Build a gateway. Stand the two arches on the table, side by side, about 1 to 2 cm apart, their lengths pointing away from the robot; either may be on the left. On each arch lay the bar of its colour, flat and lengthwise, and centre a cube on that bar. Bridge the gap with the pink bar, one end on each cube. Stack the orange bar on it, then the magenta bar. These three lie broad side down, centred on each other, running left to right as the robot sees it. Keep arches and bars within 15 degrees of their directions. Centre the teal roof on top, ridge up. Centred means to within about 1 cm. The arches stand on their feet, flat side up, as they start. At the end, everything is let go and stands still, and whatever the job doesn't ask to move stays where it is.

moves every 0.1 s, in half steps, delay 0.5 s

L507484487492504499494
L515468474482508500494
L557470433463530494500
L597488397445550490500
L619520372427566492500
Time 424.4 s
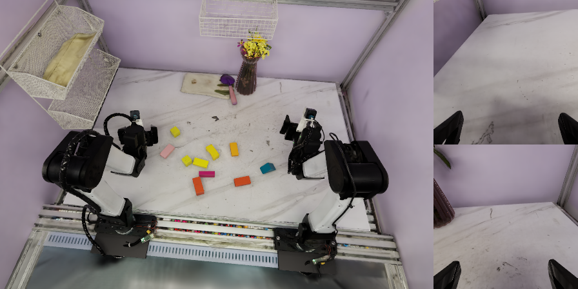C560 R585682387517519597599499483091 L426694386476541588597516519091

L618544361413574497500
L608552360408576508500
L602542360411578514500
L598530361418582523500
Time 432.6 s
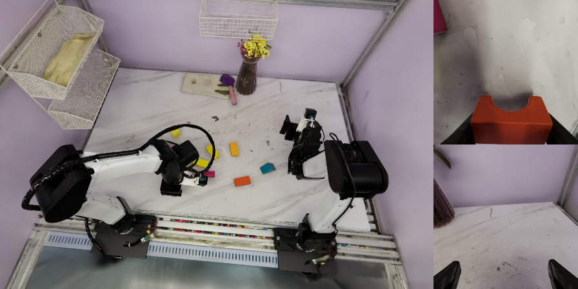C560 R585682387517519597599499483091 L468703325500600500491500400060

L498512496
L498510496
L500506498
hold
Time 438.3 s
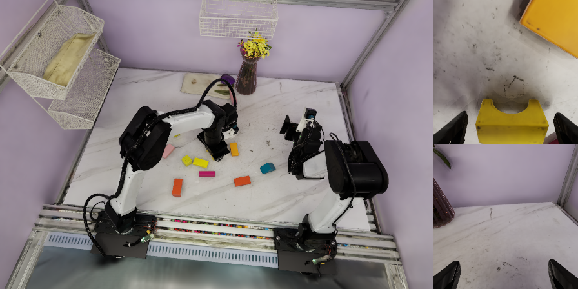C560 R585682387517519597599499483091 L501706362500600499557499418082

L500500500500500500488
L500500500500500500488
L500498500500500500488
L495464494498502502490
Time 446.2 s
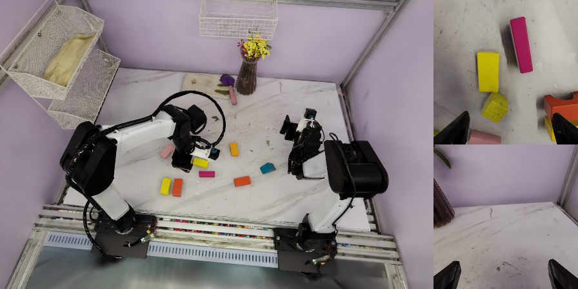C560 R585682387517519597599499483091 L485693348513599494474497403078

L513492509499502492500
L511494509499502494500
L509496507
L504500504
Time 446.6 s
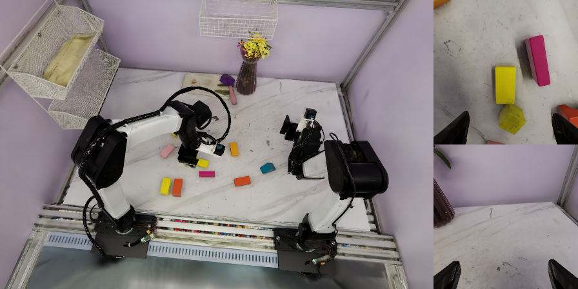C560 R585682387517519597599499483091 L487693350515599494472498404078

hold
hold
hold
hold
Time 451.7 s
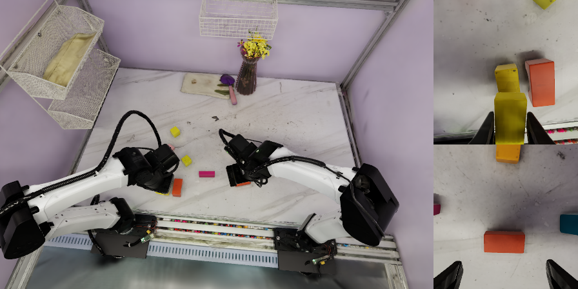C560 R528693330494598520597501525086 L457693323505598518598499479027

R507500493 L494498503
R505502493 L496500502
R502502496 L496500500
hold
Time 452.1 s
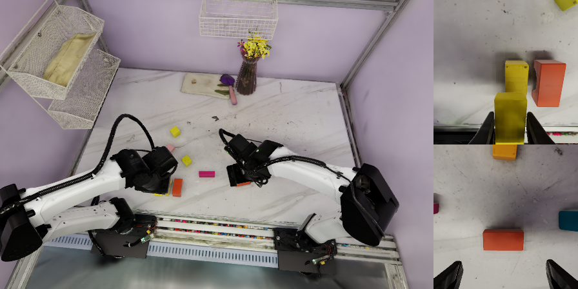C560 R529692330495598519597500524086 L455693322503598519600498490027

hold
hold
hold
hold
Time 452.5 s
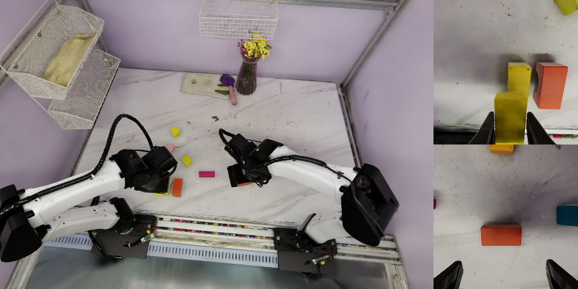C560 R530692329496598517597500523086 L455693323502598520600499492027

R489522511502500502500 L516506516
R480546522504502504500 L530512533502502498490
R482568522 L530524535
R490578515 L530528533504502496490
R498564504502502502500 L520522522505502493490
R500546504 L514518515503502494490
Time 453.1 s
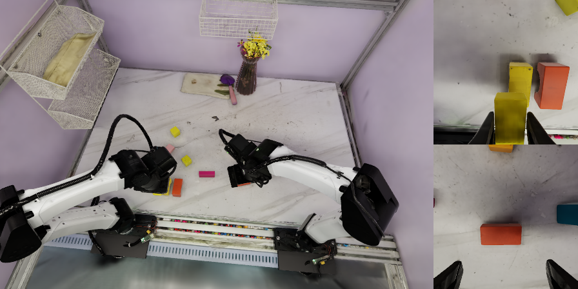C560 R530692329496599517597500523086 L455693323502598521600499492027

R500524504502502502500 L507514511
R504516500 L507510509
R506512497 L507506507
R508512497 L507502505
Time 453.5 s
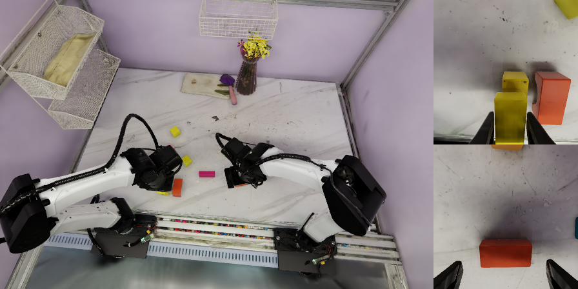C560 R528702330497599516597499523086 L457697325500598519600502491027

R510512495 L505502506
R510512495 L504502504
R510510495 L504502504
R506506497 L504502502
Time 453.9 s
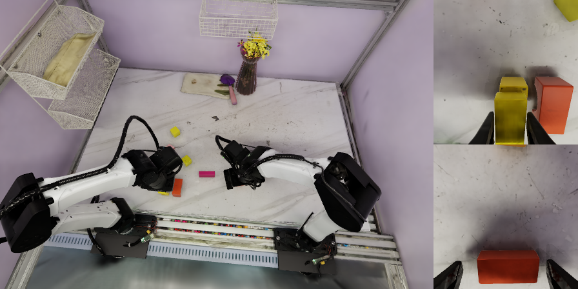C560 R527705331496598517597500523086 L457699326501598520600501491027

hold
hold
hold
hold
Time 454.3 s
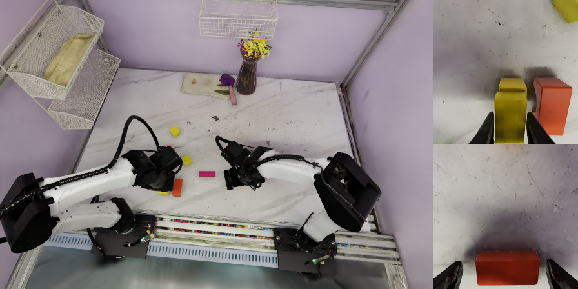C560 R527705331496598517597500523086 L458699326502598521600500490027

R502500500500500498460 L502500498498500500514
R502500500500500500460 L502500498498500500510
R502500500500500500480 L502500500498500500507
R500500500500500500489
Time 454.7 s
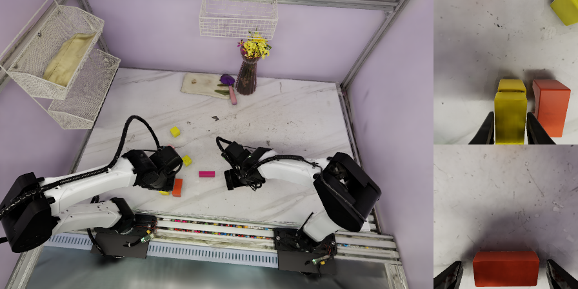C560 R528706331496598517598500522086 L458699327502598521600500490027

R500498500500500500489 L500496502
R500498500500500500489 L500496502
L501468506
L501442510500502500500
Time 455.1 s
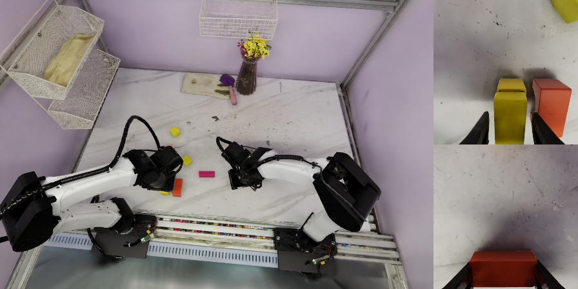C560 R528706331496598517598500522059 L458700326502598520600500490037

R495470494498496498490 L507434566502520496500
R491440491498490496490 L512444613503536494500
R434428487498460500490 L507472642502556498500
R380426485503430506490 L514486649502576500500
R350444474501404506490 L521488653504588496500
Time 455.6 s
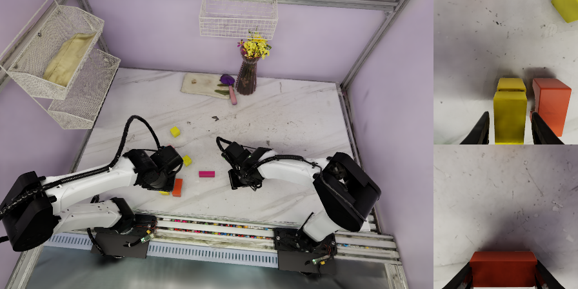C560 R528706331496598517598500522059 L458699327502598519600500490037

R353472466496394500490 L523484658507592493500
R369486464495390494490 L523486656507588493500
R371484464496386496490 L521490653506584495500
R363478462498382498490 L518492627506570495500
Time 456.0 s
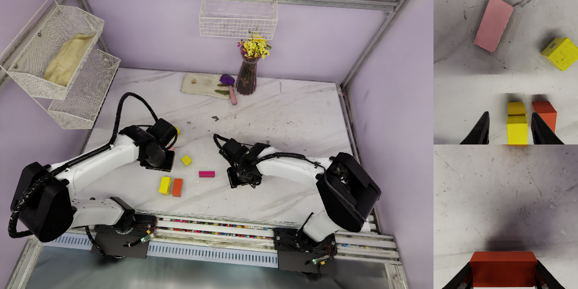C560 R524700331496599516596499529059 L457692344504599517598499481037

R357476461498382500490 L515492601506556497500
R369480464498400502490 L511492549504538498500
R390484468498418502490 L510490521502524498500
R439488472498446500490 L508492503500512496500
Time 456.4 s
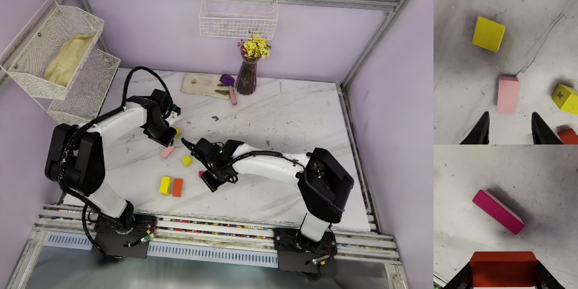C560 R502696328488599512570500571059 L458692369510599513585498447037

R471490477498466498490 L508492503500506496500
R494492479496480498490 L509492505
R494492483496486500490 L509494507
R488492483496490502490 L507496505
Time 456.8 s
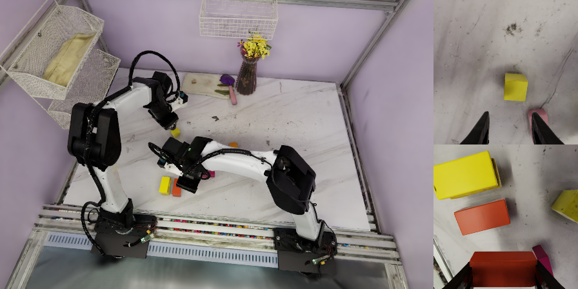C560 R479694326483598505526500597059 L459692386513598513569500428037

R488492485496492502490 L504498504
R489492487498494502490
R491496491
R495500494
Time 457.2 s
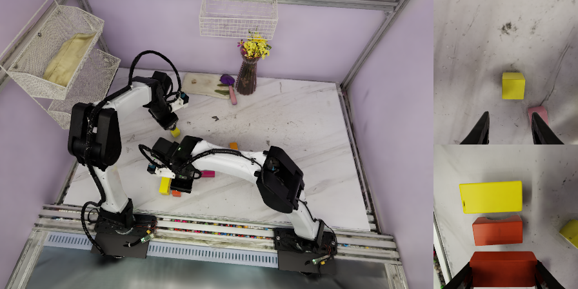C560 R475693324484599502511500599059 L459691385514598512566499425037

hold
hold
hold
hold
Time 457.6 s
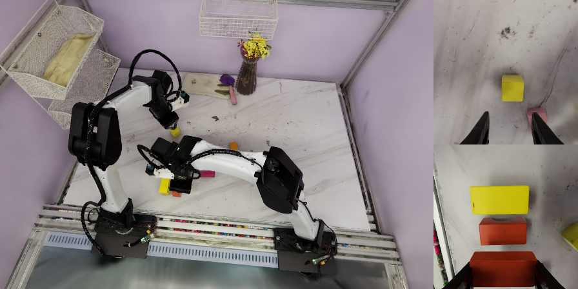C560 R474692323483599501508501600059 L460691386515598512566499425037

hold
R485504506
R467510510
R467520508500498502490
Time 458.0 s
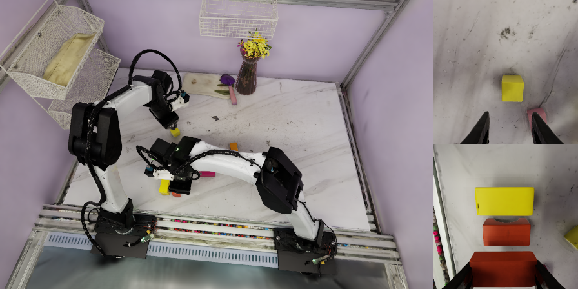C560 R474692323483599500507501600059 L460691386515598512566499425037

R478530502
R494528499
R496522498
R498518498
R500518498
R504518496
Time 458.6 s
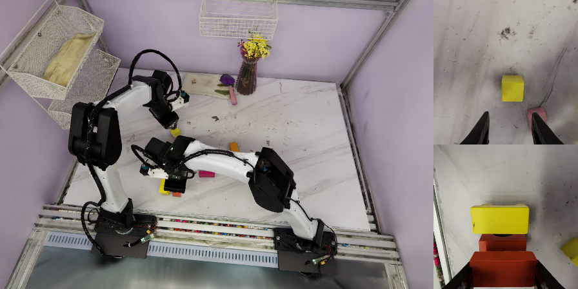C560 R469695324483599500506501600059 L460691386515598512566499425037

R504514496
R506514495
R506512495
R506512495
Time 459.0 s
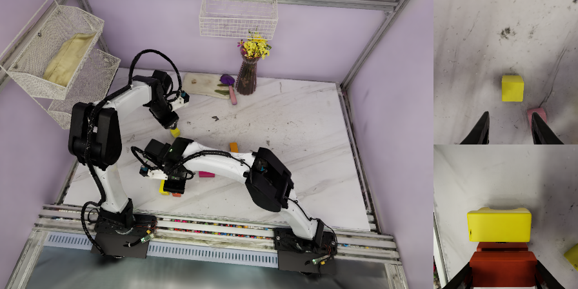C560 R468696324482598500506501600059 L460691386515598512566499425037

R504508496
hold
hold
hold
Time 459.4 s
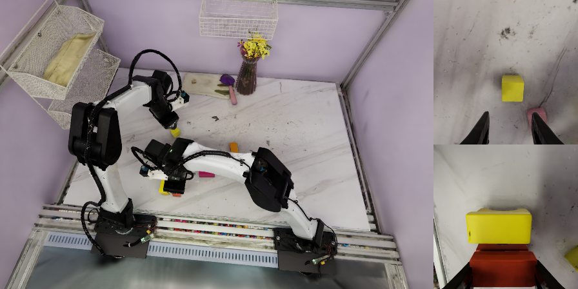C560 R468697324482598500506501600059 L460691386515598512566499425037

hold
hold
L511524505502500500517
L521548512504500500517
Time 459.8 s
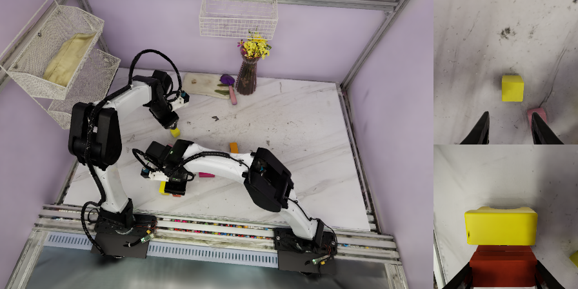C560 R469698324482598500506501600059 L460691386515598512566499425037

L521570510504500500509
L516584502
L511570493498500502500
L509550493
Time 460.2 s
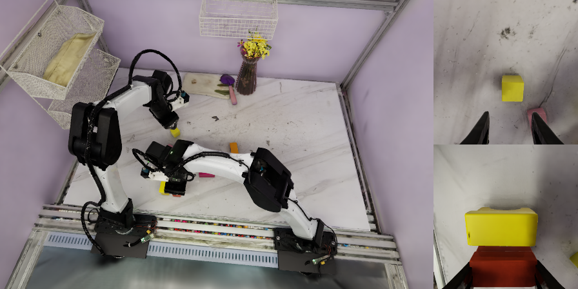C560 R469698324482598500506501600059 L460691386516598512566499425041

L508528495
L505518493
L505512493
L505512489
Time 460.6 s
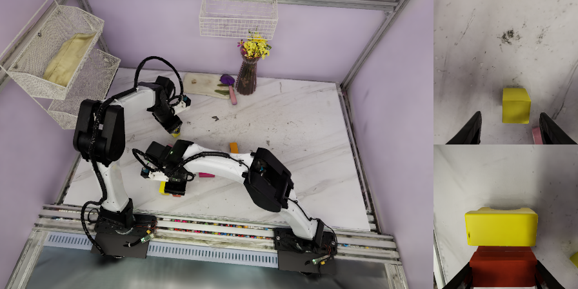C560 R469698324482598500506501600059 L461700387516598512567498426053

L505512487
L505512487
L503510490
L501506494
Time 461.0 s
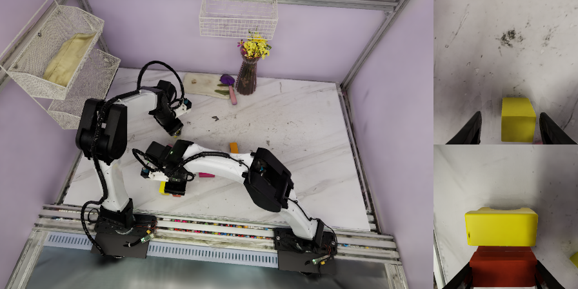C560 R469698324482598500506501600059 L462704388516598513567499426053

hold
hold
hold
hold
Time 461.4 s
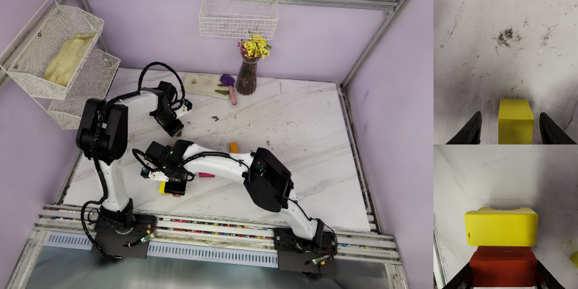C560 R469698324482598500506501600059 L462705387515598512567499426053

R500500500500500500524 L502498500500500500462
R500500500500500498524 L502498500500500500462
R500498502500500500516 L502498500500500500480
L500498500500500500488
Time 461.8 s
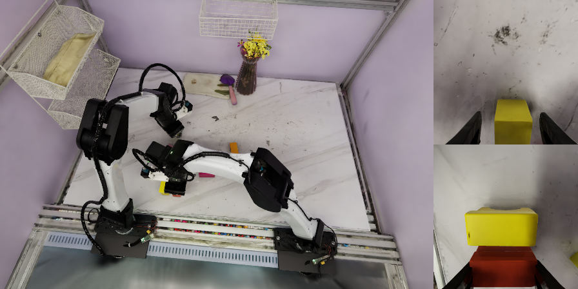C560 R469698324482598500506501600059 L462706386515598512567499426053

L500498500500500500488
L500498500500500500488
R500468502500502500500
R502438504500506500500
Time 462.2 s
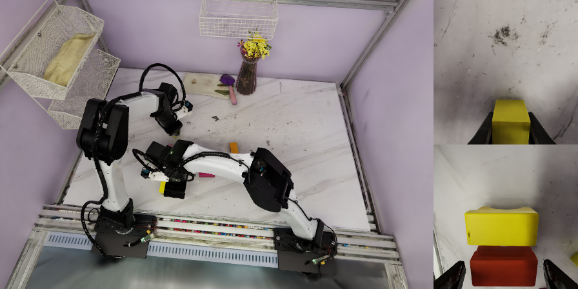C560 R469699324483599499506502600081 L462706386515598513567499426028

R532422535503530508500
R565420565507554513500
R606446589508580515500
R621470614512598517500
R619494618516606516500 L498468486498502500490
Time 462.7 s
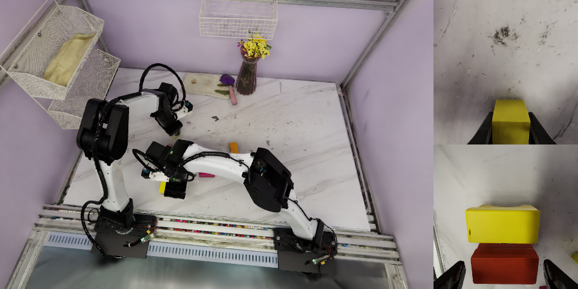C560 R470697323484599499506502600081 L462706386515598513567499426029

R613506613518608516500 L499436474496506500490
R609508611520608516500 L502418423498524498490
R611504615524610516500 L508406385504540496490
R613502619526608515500 L509418344504558496490
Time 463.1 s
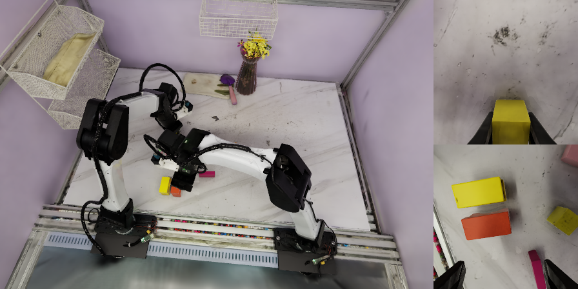C560 R481688329480598504529502596081 L462706386515598512567499426029

R619502616526604513500 L509442322498570498490
R603502599523584510500 L508464318494576499490
R585500583521566506500 L507474320492578499490
R548494557517542504500 L505478322494576497490
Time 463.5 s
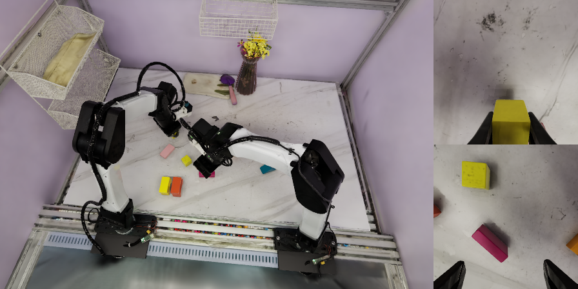C560 R501690343483597517572500569081 L462699380514598510564499423028

R524492536514524502500 L507482324496572496490
R513492525512514503500 L506500350496558496490
R510492519510512501500 L503518381494544499490
R510492519510510499500 L499522432492524499490
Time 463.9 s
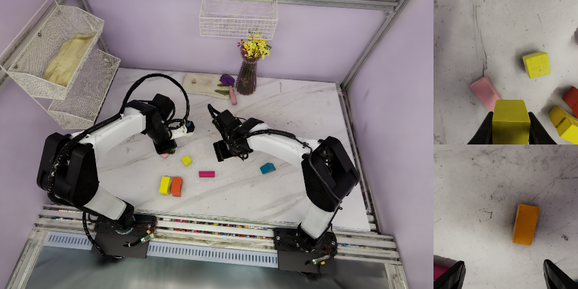C560 R520693358493595531597499525081 L463688350517598506530500405029

R510490519510510499500 L500514466494510499490
R510492517508508499500 L503504490
R507494513506506501500 L505502493
R505494508 L503502494
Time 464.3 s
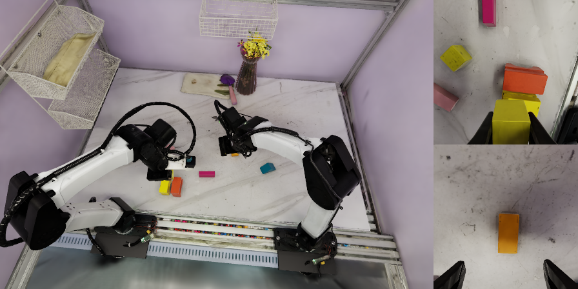C560 R521694360494594533598500519081 L465686327519598502499502400029

R502498502 L503502494
L505500493
L504500496
hold
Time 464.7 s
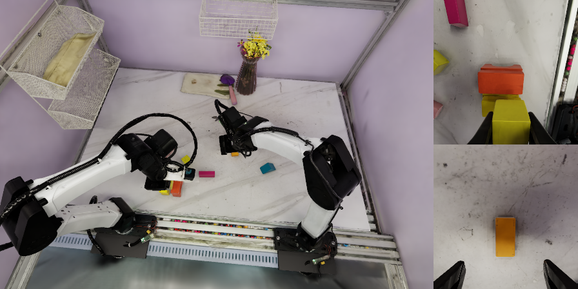C560 R522693361495593536599499516081 L464688322518598499493500400029

hold
hold
hold
hold
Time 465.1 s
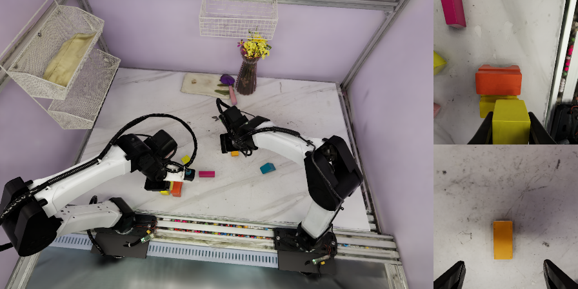C560 R523692362495593537599499514081 L464688321519598498493499400029

L518506514
L535512528502500500490
L535524528
L531526529504498496490
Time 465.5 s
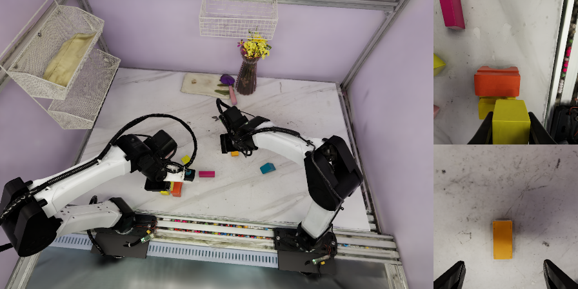C560 R523692362496593537599499514081 L464688321520598497493499400029

L520518522506496495490
L509520511
L502518504
L500514502
L500508504
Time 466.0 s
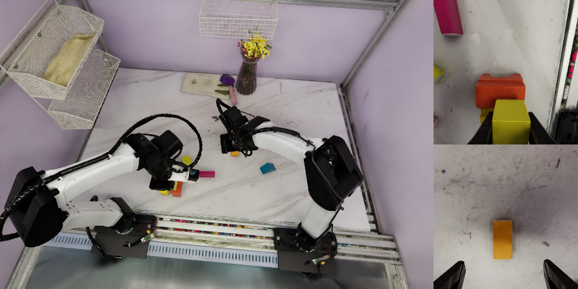C560 R523692362496593537599499514081 L468691323519598496491497400029

L500506504
L500504502
L498504502
L498504500
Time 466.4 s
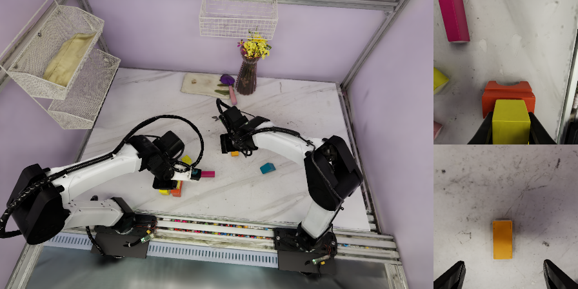C560 R523692362496593537599499514081 L469694324521598498491500400029

L498504500
L498504500
L498504500
L498504500
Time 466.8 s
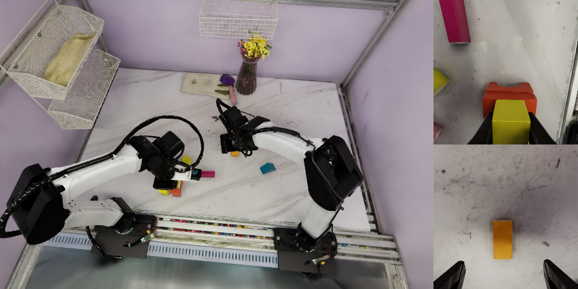C560 R523692362496593537599499514081 L469694324521598498491500400029

L498504500498498502526
L498502500498500502526
L498502500500500502518
hold
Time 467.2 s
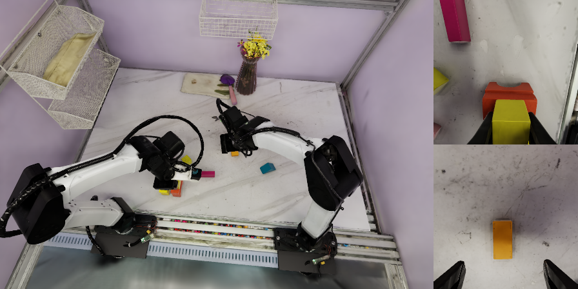C560 R523692362496593537599499514081 L469694324521598498492500400029

L500496502
L498496502
L492466497500498504500
L483438492497496508500
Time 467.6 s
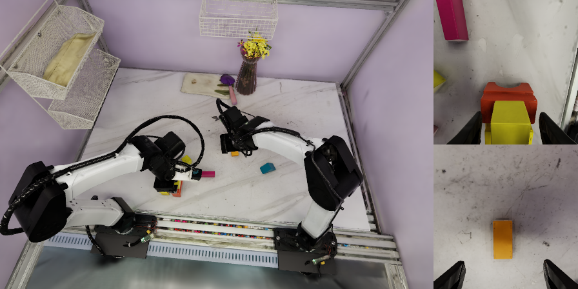C560 R523692362495593537599499514081 L469695324520598497493498400053

L490390505499472512500
L500356520502450516500
L515408565502428518500
L519478601494412523500
L514556615487406528500
L515582623487404526500
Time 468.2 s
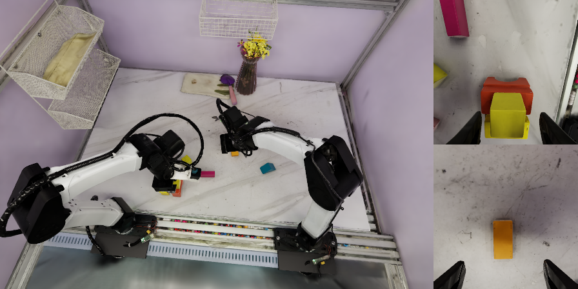C560 R523693362495593537599499514081 L468690324518598497495498400053

L518564607496422517500
L520546592501440508500
L513520561504462504500
L506504536504478500500
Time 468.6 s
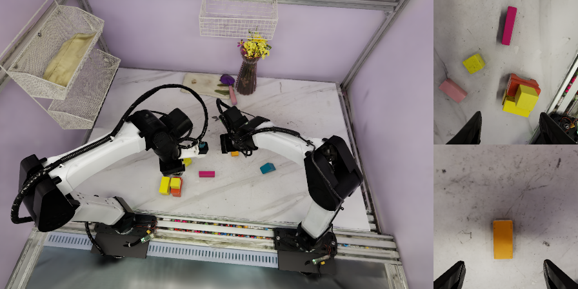C560 R523693362495593537599499514081 L473680337508600500532498405053

L502494520504488500500
L500494516504492500500
L500494516502494500500
L500494514
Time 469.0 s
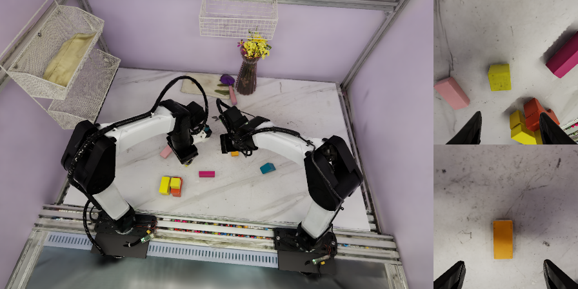C560 R523693362495593537599499514081 L476691349500600497559498419053

L499494512
L496500504
L496502500
L496504498
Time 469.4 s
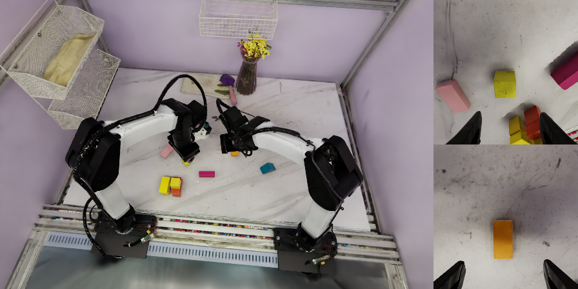C560 R523693362495593537599499514081 L476691351500600498564499423053

hold
hold
hold
hold
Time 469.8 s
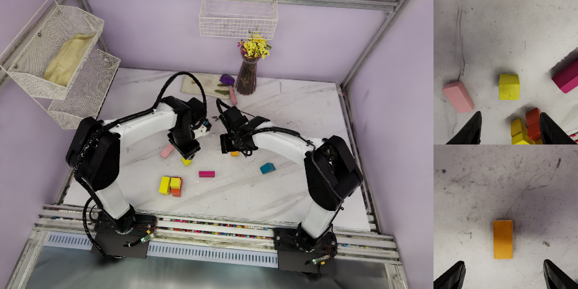C560 R523693362495593537599499514081 L477690353501600500565499424053

L502526500502500500500
L502554502504500498500
L502578500
L500590498502498500500
L502570500502498498500
L502550502502498498500
